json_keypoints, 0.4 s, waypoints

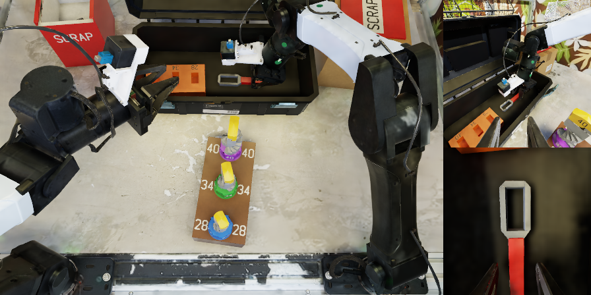R 447 -92 29, 5 29 -96, 100 -6 4, 37. L 303 87 253, 66 -73 -20, -74 -67 2, 29. Camera 4 9 721, 35 -2 -94, -1 -100 2
{"right": {"points": [441.4, -126.9, 143.7, 419.0, -90.8, 27.9, 476.0, -94.0, 30.0]}, "left": {"points": [224.1, 174.6, 277.1, 284.9, 71.0, 253.4, 320.9, 103.8, 252.3]}}

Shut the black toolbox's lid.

{"right": {"points": [414.9, -135.4, 193.4, 415.2, -90.4, 78.5, 471.1, -95.6, 90.9]}, "left": {"points": [285.0, 163.6, 341.3, 379.7, 94.3, 311.0, 395.8, 125.3, 310.4]}}
